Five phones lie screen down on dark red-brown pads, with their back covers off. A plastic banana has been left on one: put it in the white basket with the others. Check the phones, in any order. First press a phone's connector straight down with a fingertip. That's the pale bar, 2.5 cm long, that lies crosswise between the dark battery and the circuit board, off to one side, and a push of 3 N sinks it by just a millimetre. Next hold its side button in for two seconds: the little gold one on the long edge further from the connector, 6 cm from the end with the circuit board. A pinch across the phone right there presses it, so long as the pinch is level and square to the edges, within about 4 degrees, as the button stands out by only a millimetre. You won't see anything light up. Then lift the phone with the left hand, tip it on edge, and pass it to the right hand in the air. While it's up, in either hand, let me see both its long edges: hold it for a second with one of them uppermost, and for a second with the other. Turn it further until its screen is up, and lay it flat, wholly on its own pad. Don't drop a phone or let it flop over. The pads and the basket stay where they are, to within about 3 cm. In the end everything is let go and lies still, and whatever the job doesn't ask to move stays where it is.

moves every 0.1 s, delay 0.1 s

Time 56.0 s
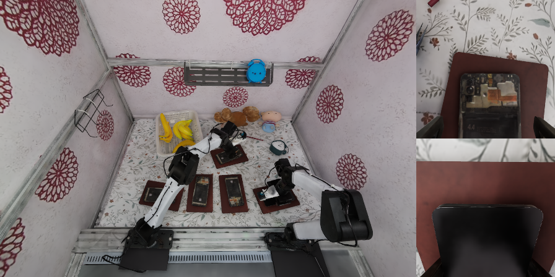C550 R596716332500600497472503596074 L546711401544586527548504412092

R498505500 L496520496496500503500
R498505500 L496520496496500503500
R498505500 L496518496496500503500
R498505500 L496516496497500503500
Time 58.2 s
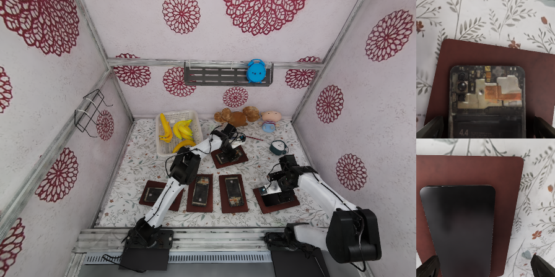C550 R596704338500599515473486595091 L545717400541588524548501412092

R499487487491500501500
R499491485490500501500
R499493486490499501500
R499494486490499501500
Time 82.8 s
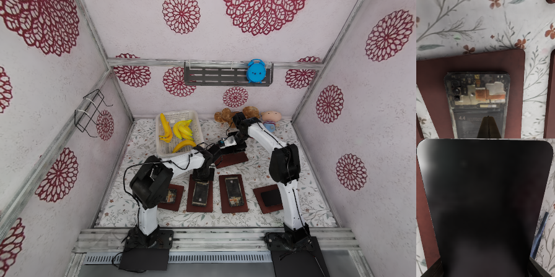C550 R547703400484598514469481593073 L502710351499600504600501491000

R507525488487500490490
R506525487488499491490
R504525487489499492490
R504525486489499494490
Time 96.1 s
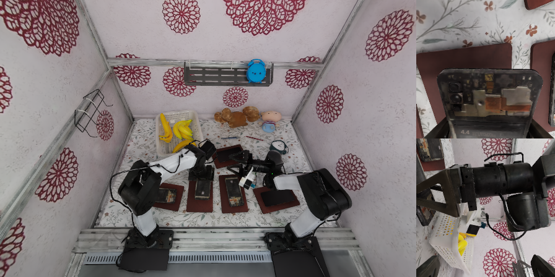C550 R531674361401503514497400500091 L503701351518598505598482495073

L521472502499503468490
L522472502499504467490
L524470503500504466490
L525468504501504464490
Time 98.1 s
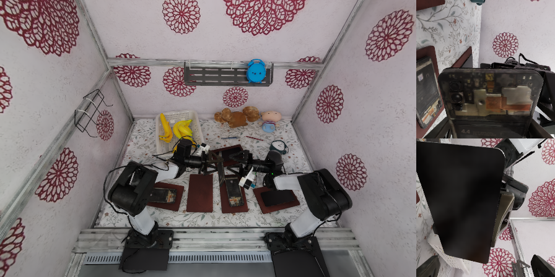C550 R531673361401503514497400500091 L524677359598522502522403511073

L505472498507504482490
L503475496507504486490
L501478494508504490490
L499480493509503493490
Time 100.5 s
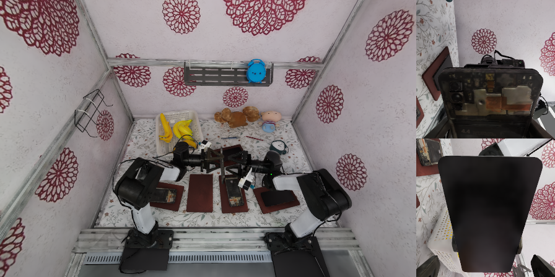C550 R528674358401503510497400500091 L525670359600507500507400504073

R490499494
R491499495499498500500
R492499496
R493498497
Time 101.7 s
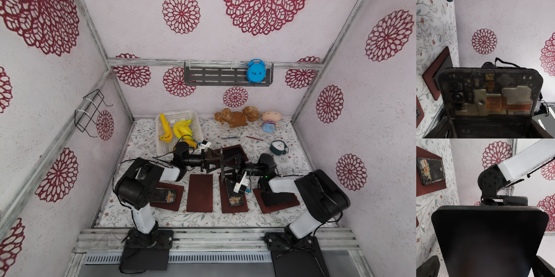C550 R522674352400503504497400501091 L525670359600507500507400505073

R499498502
R499499502
R499499502
hold
R499501502
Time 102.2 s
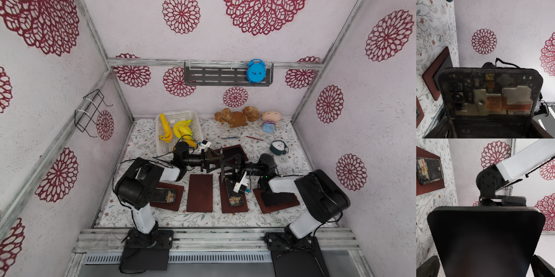C550 R522673352400502504498400501091 L525670359600507500507400504073

R499502502
R500501501
hold
hold
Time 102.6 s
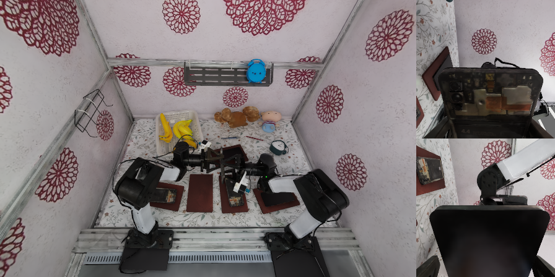C550 R522674353400503505497400501091 L525670359600507500507400504073

hold
R500499501500500500460
R500499501500500500460
R500499500500500500460
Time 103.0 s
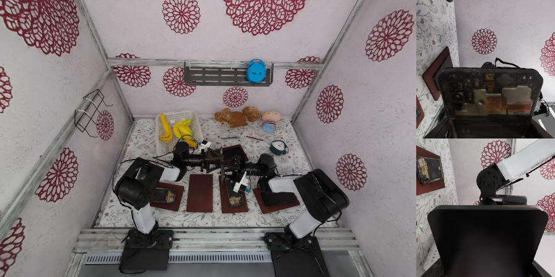C550 R522673353400503505497400501073 L525670359600507500507400504073

R500500500500500500460
R500500500500500500460
hold
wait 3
L499499500500500500520
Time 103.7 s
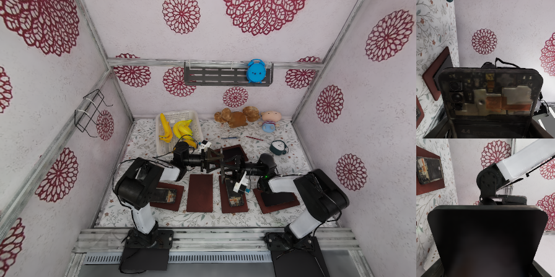C550 R522673353400503505497400501073 L525670359600507500507400504073

L499498499500500500520
L499498499500500500518
hold
L492504500
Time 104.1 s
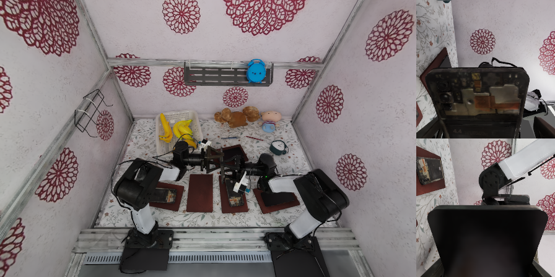C550 R522674353400503505497400502073 L525668359600506500506400503091

L484504500
L475503505
L467502510
R500500500485500500490 L475501519497501501500
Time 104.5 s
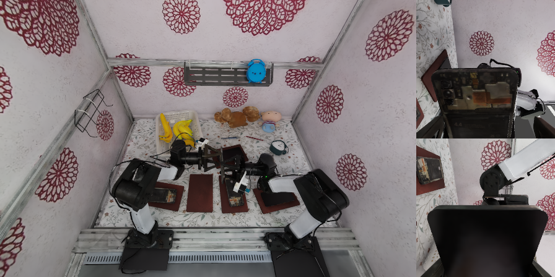C550 R522673353400503505497400501073 L519666362600505503505400501092

R500500500470500500490 L487500526496503502500
R500500500451500501490 L498498532496504502500
R500499500438500502490 L501504536494503502500
R500497500428500503490 L500511535491502503500
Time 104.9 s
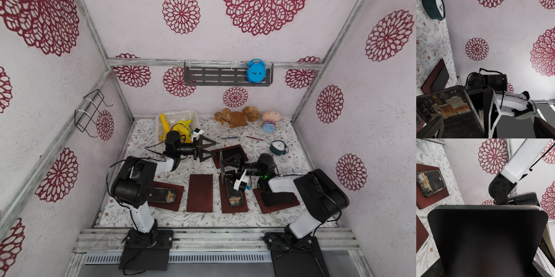C550 R522675351400504504498407538073 L516659372600503502503400496092

R500497500422500503490 L499514534490502503500
R500497500418500503490 L499513529490502503500
R500497500417500503490 L499514526491501503500
R500497500416500503490 L499516521491501503500
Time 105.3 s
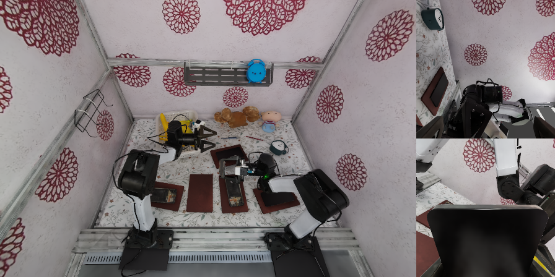C550 R522676348400504501499460592073 L517656382600504501504400497092

R500497500416500503490 L499518519491501503500
R500497500416500503490 L499519517491501503500
R500498500416500503490 L499520515492501502500
R500497500417500503490 L499520513492501502500
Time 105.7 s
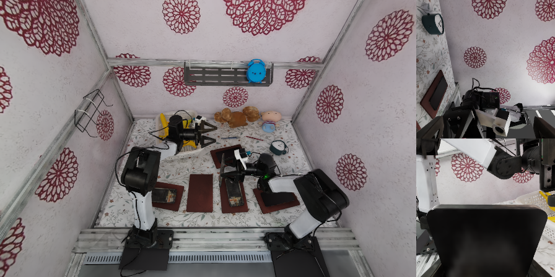C550 R522673344400502499500539592073 L517654387600504501504400498092

R500497500419500503490 L498520512492501502500
R500497500425500503490 L498519511492501502500
R500497500431500502490 L498518512492501502500
R500498500442500502490 L498519512492501502500
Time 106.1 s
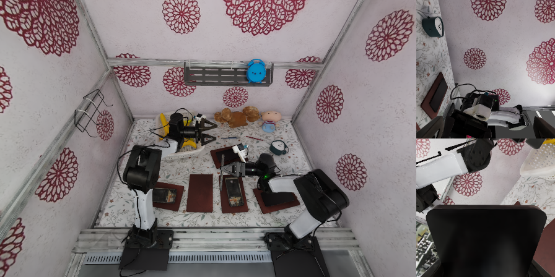C550 R521670344400500499500592539073 L517654390600504501504400497092

R500497500452500502490 L498520512492500502500
R500496500469500502490 L497521509492500502500
R500496500483500502490 L497522506492500502500
R500496500493500501490 L497521505492500502500
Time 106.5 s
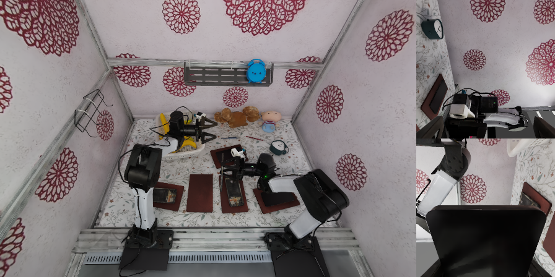C550 R521668345400499500499600500073 L517653391600504501504400497092

R500496500 L498521505492501502500
R500496500 L498521505492501502500
R500495500 L498521505492501502500
R500495500 L498520504493500502500
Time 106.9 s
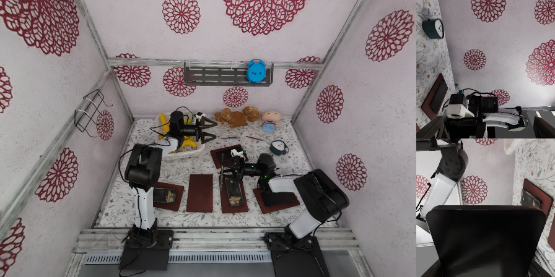C550 R521668345400500500499600496073 L517656392600505500505400500092

R500496500 L498513502495500501500
R500496500 L499505500
R500496500 L500502499
R500496500
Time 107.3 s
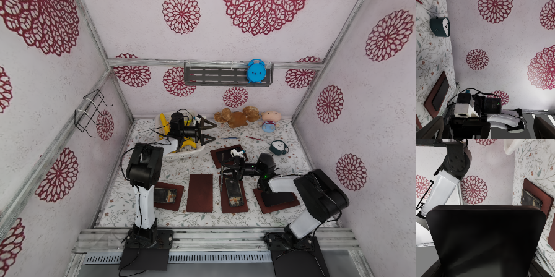C550 R521668345400499500499600496073 L517658393600506500506400504092

R500496500
R500496500
R500496500
R500496500
R500497500
R500497500
hold
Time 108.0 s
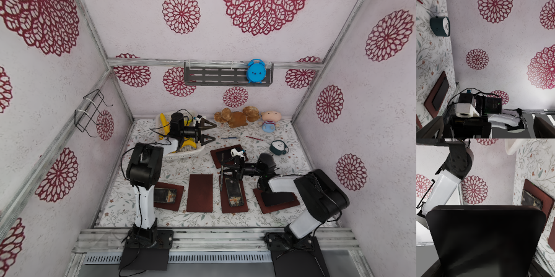C550 R521667345400499500499600498073 L517659393600506500506400504092

hold
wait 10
R498503499498501498490
R495506499496503496490
R490513499492505492490
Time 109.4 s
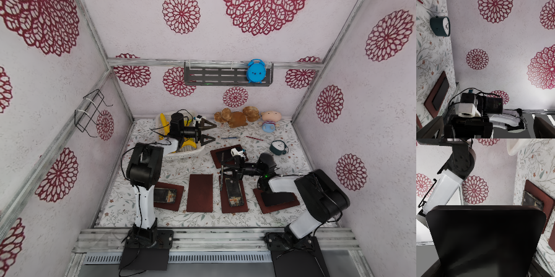C550 R521667345400499501499600499073 L517659393600506500506400504092

R486520499489506487490
R485526500487508483490
R487530501486508480490
R488534501486508478490
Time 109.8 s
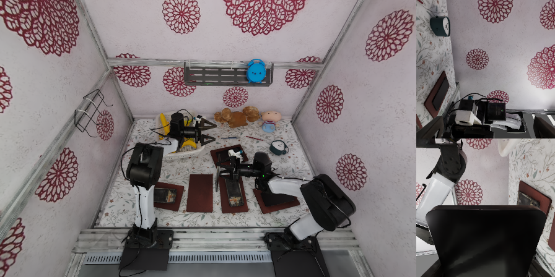C550 R515668344401510506509599492073 L517659393600506500506400504092

R489537500486508476490
R490539498487507474490
R491538496489505473490
R493537496490504471490
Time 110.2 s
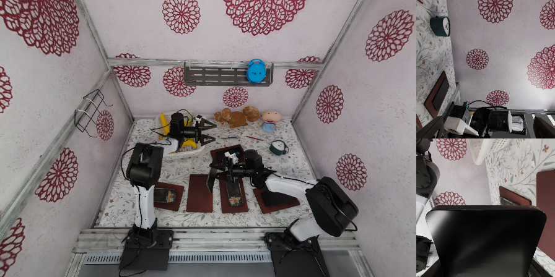C550 R509674345405531510529594483073 L517659393600506500506400504092

R493538495491503470490
R494542494491501468490
R496550493491500466490
R499553491491499464490
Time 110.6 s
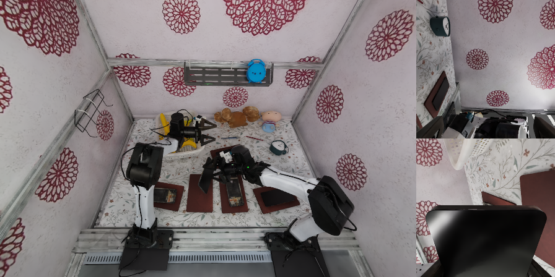C550 R502677345415552511550585481073 L517659393600506500506400504092

R501551490492498464490
R503548489493496464490
R504546489494495464490
R506546488494494464490
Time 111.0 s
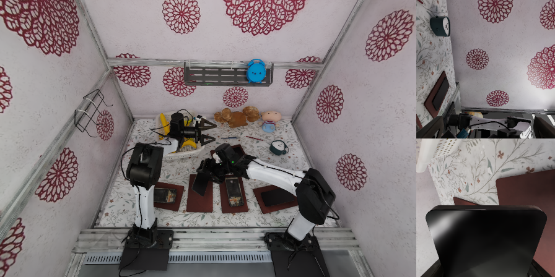C550 R496685345433574508572567483073 L517659393600506500506400504092

R508547487494493464490
R511547486494492464490
R513546485494492463490
R515544484494492465490
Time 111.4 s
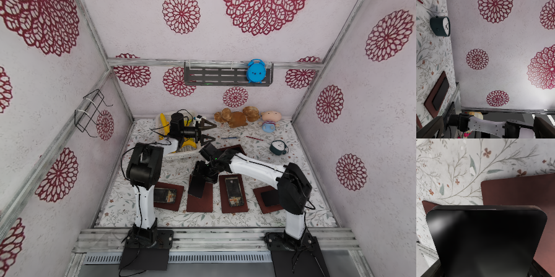C550 R492692345451587505586549489073 L517659393600506500506400504092

R517541484494492467490
R522538484494493470490
R523535485494494473490
R524532486494495477490
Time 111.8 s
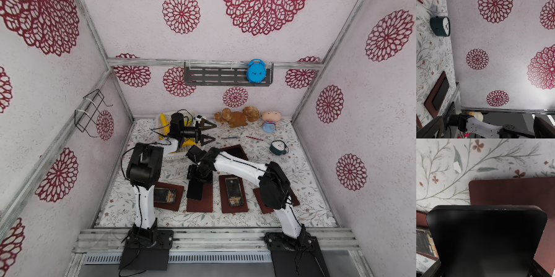C550 R489700343472596502596528497073 L517659393600506500506400504092

R522529486494496479490
R522528487493497481490
R520527487493498482490
R521528487493498483490
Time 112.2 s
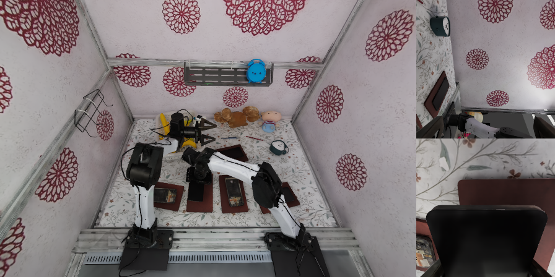C550 R489704343481598501598519501073 L517659393600506500506400504092

R521528487493499484490
R521525486493499486490
R520521487494500487490
R519518488494500488490
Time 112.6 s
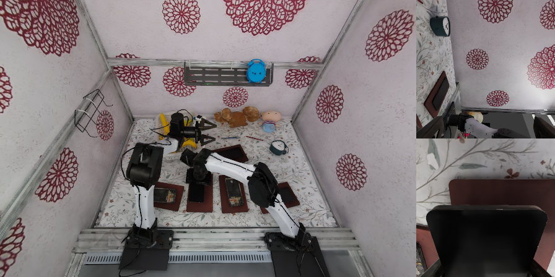C550 R490706343485599500599515502073 L517659393600506500506400504092

R518518488494500489490
R518518488494500489490
R518519488494500489490
R517517489494500490490
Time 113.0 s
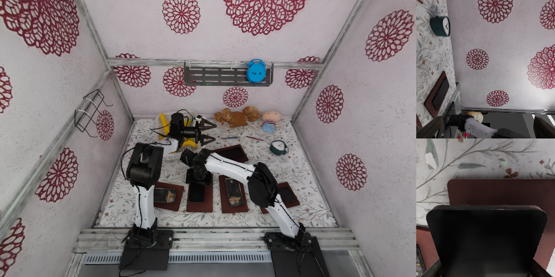C550 R491708342487599499599513502073 L517659393600506500506400504092

R514511491496500492490
R510504494497500495490
R505500497
R503500498
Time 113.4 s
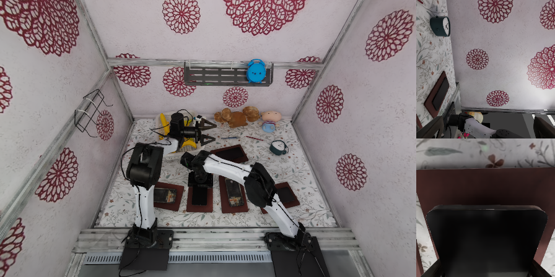C550 R494711340494600495600506501073 L517659393600506500506400504092

hold
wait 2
R497502500500499500490
R495504500500497500490
R496506500500497499490
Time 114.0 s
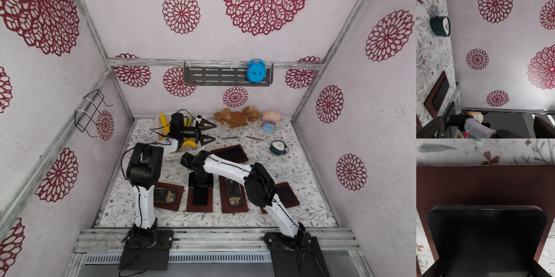C550 R494711340495600495600505502073 L517659393600506500506400504092

R498509499499498498490
R500511499
R501511499498500497490
R501510499
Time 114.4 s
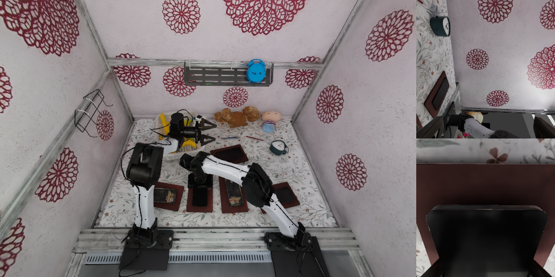C550 R494714339497600494600504503073 L517659393600506500506400504092

R501510499
R502509499499500498490
R502510499
R502510499
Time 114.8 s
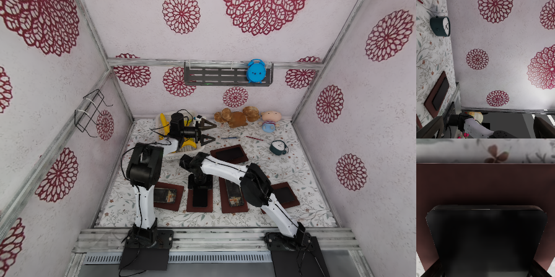C550 R494715339498600493600502503073 L517659393600506500506400504092

R502510499
R502509499
R502509499
R502509499499500498520
R502509499499500498520
R502509499499500498518
R495510499
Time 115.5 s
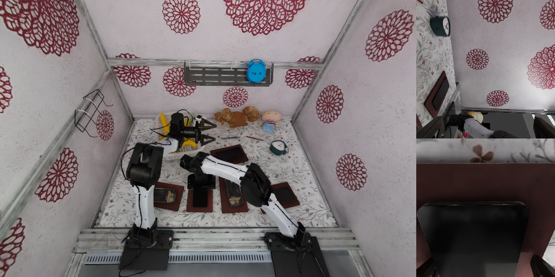C550 R496715339501600493600499503091 L517659393600506500506400504092

R495510498
R495510498
R495509499
R495507500
R493499501501499503500
R492491502502499505500
R490480503503499507500
R488470504505499510500
R487459505506499512500
R486449505507500514500
R494445504507500512500
